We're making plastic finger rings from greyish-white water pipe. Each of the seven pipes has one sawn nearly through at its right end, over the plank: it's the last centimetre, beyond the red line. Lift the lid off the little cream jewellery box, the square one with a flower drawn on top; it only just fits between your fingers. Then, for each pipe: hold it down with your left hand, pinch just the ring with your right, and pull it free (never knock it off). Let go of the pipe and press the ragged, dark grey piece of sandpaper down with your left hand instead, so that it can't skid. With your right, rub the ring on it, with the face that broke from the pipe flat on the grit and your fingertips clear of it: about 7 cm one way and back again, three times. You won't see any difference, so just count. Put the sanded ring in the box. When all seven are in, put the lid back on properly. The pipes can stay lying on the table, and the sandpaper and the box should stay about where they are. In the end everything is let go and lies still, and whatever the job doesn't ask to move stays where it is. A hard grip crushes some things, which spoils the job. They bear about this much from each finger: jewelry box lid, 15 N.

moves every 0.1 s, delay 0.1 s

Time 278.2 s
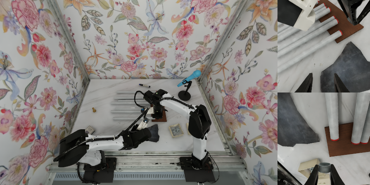C550 R540696358515599502517496598020 L511696340525561575587520455037

R498513484496500488490 L513499483503480492500
R497515485496501488490 L510501486503478492500
R496516485496501488490 L511504485503476492500
R494518484496501488490 L519506481503477492500
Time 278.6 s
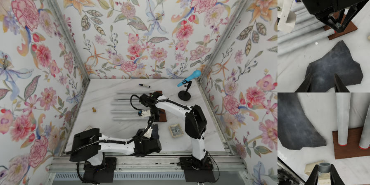C550 R536698353519598499518497598020 L518697331517560578594514469037

R491522482496501487490 L522511479503476492500
R491523482496501487490 L517512485503476493500
R493522484496501488490 L514512491504477494500
R496521486496501488490 L507512497504481495500
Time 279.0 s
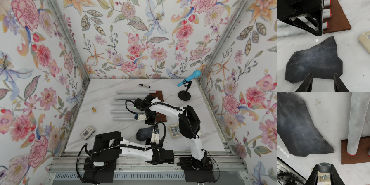C550 R530703349524597497519498598020 L529702323507561579599506487037

R499519488497500489490 L504512501504484497500
R501517489497500490490 L503511504504487498500
R503516489497499490490 L505510504504490499500
R503514490497499491490 L503508504504492500500
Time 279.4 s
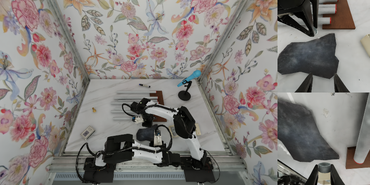C550 R527707346527596496521499598020 L532706322498561579600501502037

R505515492497499491490 L501508505504495501500
R506515494497499492490 L499508506504496502500
R507517495497498492490 L498509507504498503500
R507518495497498493490 L498511508504499503500
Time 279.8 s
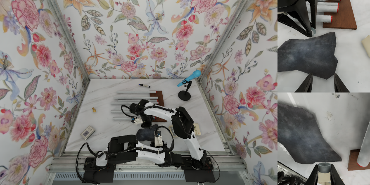C550 R526709345529596495521499598020 L533708322496561579600499506037

R507518495498498493490 L498510509504499503500
R508517495497498492490 L498509508504499503500
R509516494497498492490 L496508507504499504500
R509514494497498492490 L496508506504499504500
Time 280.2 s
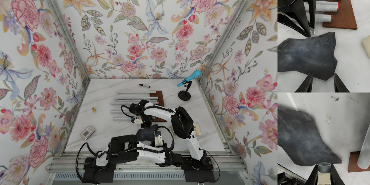C550 R526710346528596495522498598020 L534708322496561579600497507037

R509513494497498492490 L496507506504499504500
R509513494497498492490 L496507506504499504500
R509511494497498493490 L496505506503500504500
R508506495498498494490 L498501504503500502500
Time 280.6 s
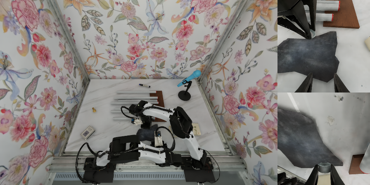C550 R526712345530595494521500598020 L533710323494560580600500507037

R507501497499499496490 L499498503
R505499499
R503499500
R502499500
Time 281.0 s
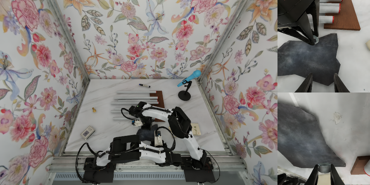C550 R527713344534594493520500598020 L533710324494558582600501507037

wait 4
R499502501
R500504501
R500507500
R499509501
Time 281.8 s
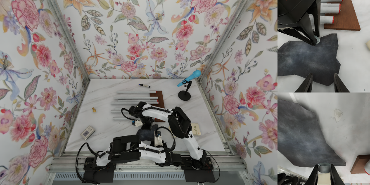C550 R528713344535593493520500598020 L533710324494557582600501507037

R498509502
R496508503
R496506503
R496504503
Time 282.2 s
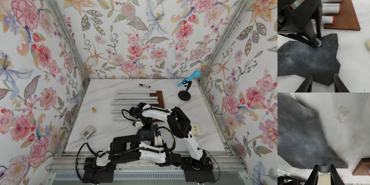C550 R529715343536593492520501598020 L533710324494557582600501507037

R496504503
R496503503
R497503503501500502515
R498502502501500501515
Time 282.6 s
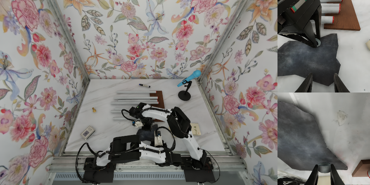C550 R528716344535593493520500598021 L533710324494557582600501507037

R499501501500500501513
hold
hold
hold
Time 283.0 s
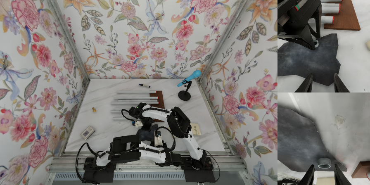C550 R528716344534594493520500598034 L533710324494557582600501507037

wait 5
R497500500
R495500501
R493501502
R492500502
R494497501
R496496500
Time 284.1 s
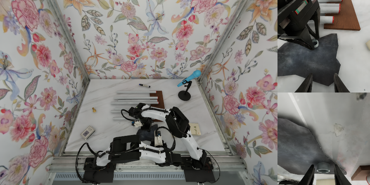C550 R527718344535594493520500598034 L533710324494557582600501507037

R497495500
R497495500
R496495500
R497496499
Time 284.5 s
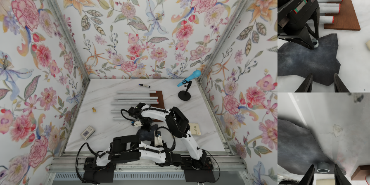C550 R526718345535594493520500598034 L533710324494557582600501507037

R499498499
hold
hold
hold
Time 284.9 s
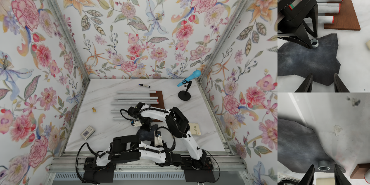C550 R526717344534594493519500598034 L533710324494557582600501507037

hold
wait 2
R499501500501500500466
R499501500501500500466
R500501500500500500480
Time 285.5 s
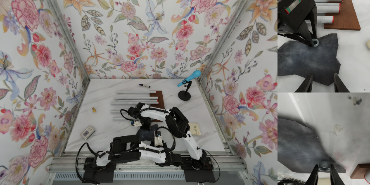C550 R526717344535594493520500598020 L533710324494558582600501507037

R500501500500500500480
R500496500500500500480
R500492500
R501491500
R503491499
R504493499
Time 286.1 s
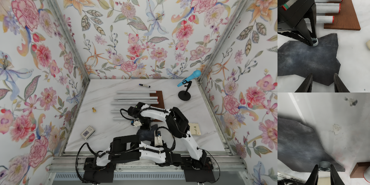C550 R526716345535594493520500598020 L533710324494558582600501507037

R503494499
R503494500
R503494500
R503494500
R502494500
R502494500
R502494500
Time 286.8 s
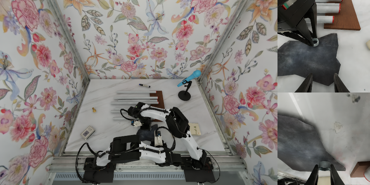C550 R526716344535593493520500598020 L533710324494558582600501507037

R501495500
R500495500
R500496500
hold
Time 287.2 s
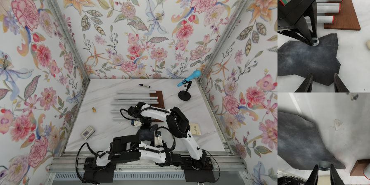C550 R526714344535593493520500598020 L533710324494558582600501507037

hold
hold
hold
hold
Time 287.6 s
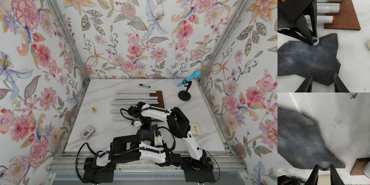C550 R526714344535594493520500598020 L533710324494558582600501507037

hold
R500503500
R500504500
R500506500
R498506501
R497506502
R496505502
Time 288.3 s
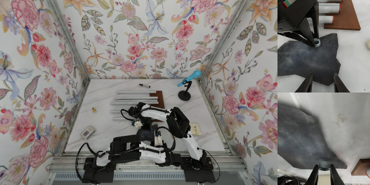C550 R527715343536593492520501598020 L533710324494558582600501507037

R496505503
R496505502
R496504503
R496504502
